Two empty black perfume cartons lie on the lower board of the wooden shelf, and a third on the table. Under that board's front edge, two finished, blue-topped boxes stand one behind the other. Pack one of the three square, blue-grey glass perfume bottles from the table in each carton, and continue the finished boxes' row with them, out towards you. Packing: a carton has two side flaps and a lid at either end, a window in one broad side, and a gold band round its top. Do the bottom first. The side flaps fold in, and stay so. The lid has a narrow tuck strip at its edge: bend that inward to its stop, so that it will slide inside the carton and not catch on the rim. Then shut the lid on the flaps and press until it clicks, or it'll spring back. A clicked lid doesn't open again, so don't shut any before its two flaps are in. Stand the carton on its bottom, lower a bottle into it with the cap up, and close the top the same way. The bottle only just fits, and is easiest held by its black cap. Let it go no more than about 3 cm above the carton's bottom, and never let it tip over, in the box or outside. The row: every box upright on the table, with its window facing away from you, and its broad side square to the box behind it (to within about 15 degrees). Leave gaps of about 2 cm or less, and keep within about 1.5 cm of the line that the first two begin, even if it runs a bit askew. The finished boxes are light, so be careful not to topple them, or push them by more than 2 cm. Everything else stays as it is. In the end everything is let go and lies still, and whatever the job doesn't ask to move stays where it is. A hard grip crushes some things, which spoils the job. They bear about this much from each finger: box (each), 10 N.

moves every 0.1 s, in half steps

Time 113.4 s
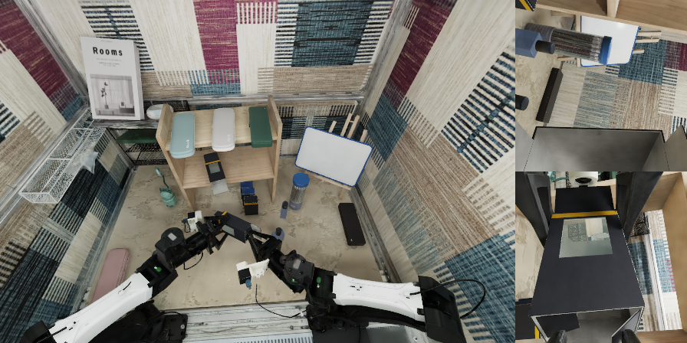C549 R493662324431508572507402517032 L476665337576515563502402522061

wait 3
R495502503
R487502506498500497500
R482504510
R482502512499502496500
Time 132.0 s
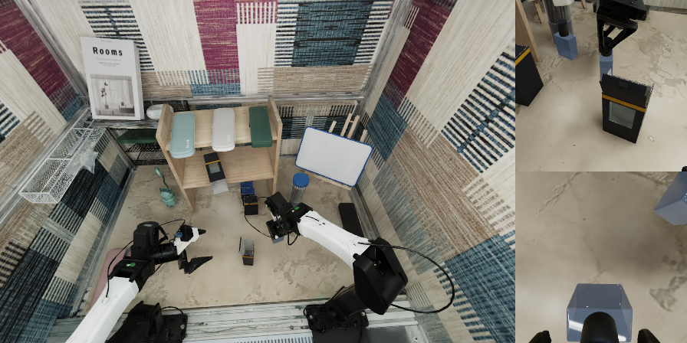C549 R519702347487594531593500537050 L455678323584537539541502409092

R506528498 L370478473477430509500
R506526498494502499500 L364460486490428510500
R508526497493502497500 L411474491494452509500
R509524496493500497500 L461496483492480506500
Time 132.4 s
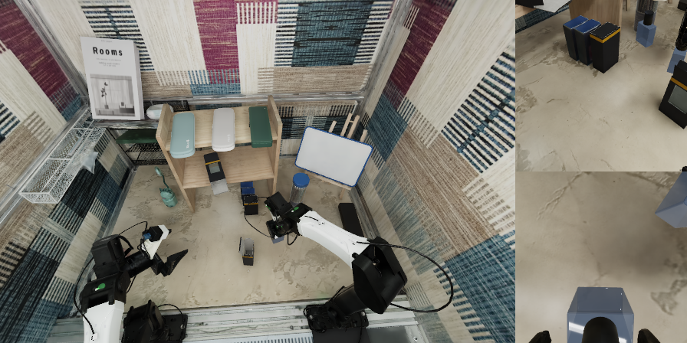C549 R519703347487594531593500537050 L435670323563541566572503430092

R508522494493500497500 L503514479490500500500
R507516495 L504510488493502500500
R502506499 L501504494
hold
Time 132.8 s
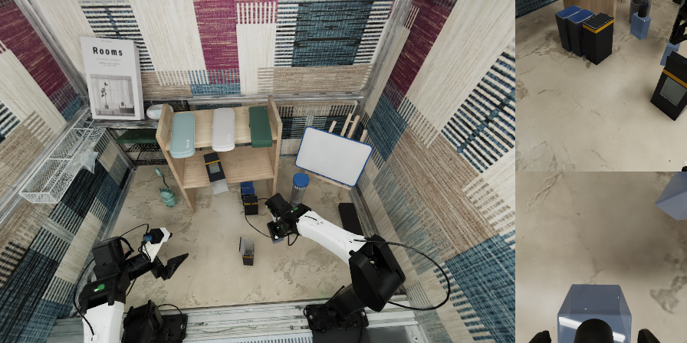C549 R520705347489595529593500537050 L436672321563543564571500430092

hold
hold
hold
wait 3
R500500500500500500495
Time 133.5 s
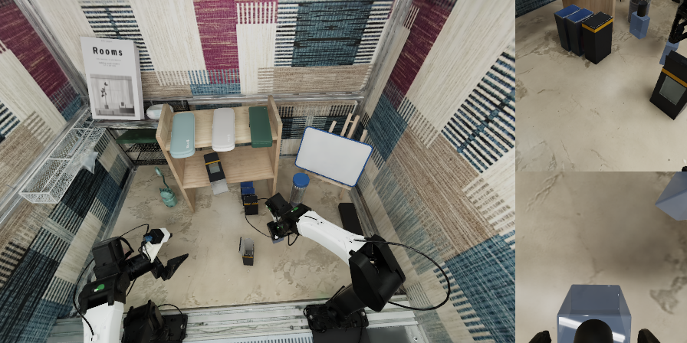C549 R520705347488595529593500537049 L436672321564543564571500429092

R500500500500500500495
R500500500500500500492
R500500500500500500492
R500500500500500500492
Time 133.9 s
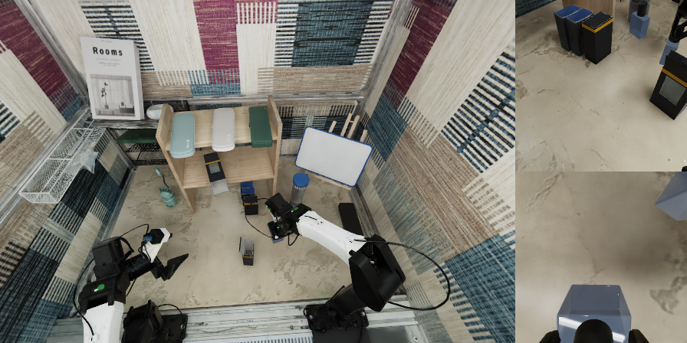C549 R520705347488595529593500537038 L436672321564543564571500429092

R500500500500500500492
R500500500500500500492
R500500500500500500492
R500500500500500500492
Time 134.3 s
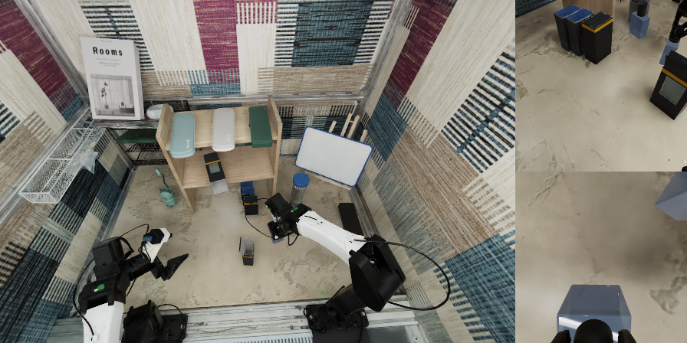C549 R520705347488595529593500537026 L436672321564543564571500429092

R500500500500500500492
R500500500500500500492
R500500500500500500492
R500500500500500500495
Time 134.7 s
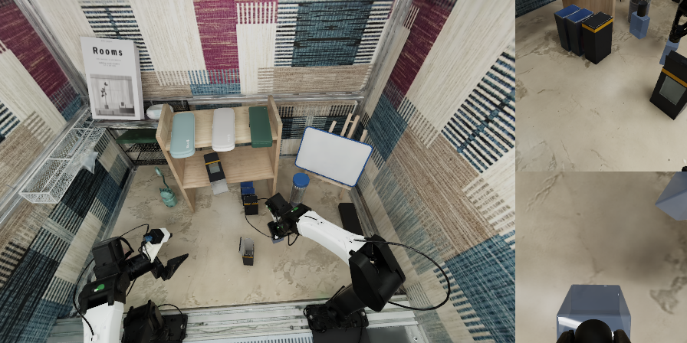C549 R520705347488595529593500537023 L436672321564543564571500429092

R500500500500500500495
R505464494499502498506
R511430488497502495500
R505392487502502499500
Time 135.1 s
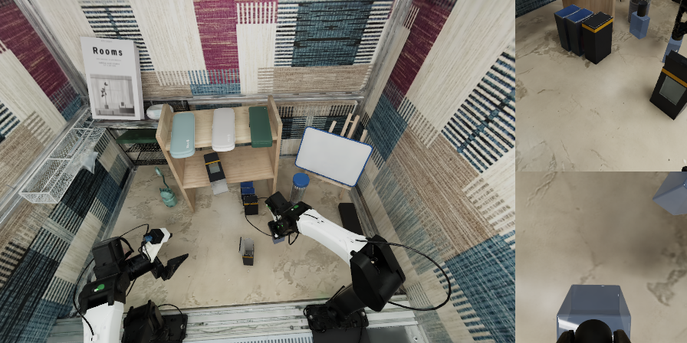C549 R520701346490596527593499537023 L436672321564543564571500429092

R500364490509500503500
R496356481515500507500
R494356473516498509500
R477376455515472507500
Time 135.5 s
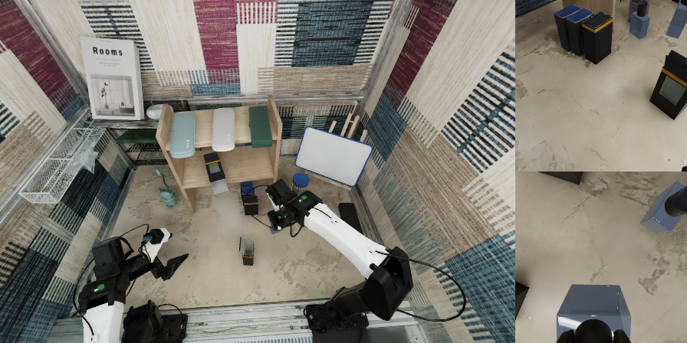C549 R518681347484592534592502539023 L436672321564543564571500429092

R466394443512448504500
R458432432508422497500
R451456425505404494500
R446472418505392494500
